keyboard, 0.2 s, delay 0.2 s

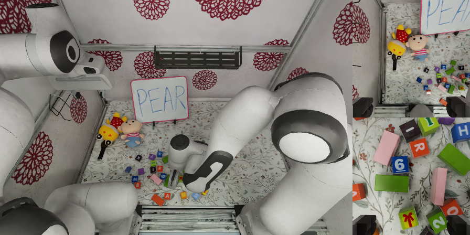R 9 807 321, -2 100 1, 29 0 96, 74. L -314 422 454, 0 100 0, 100 0 2, 78. Camera 888, 0 77 64, 100 0 0

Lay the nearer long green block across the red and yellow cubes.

R> a14 f7 s7 e1
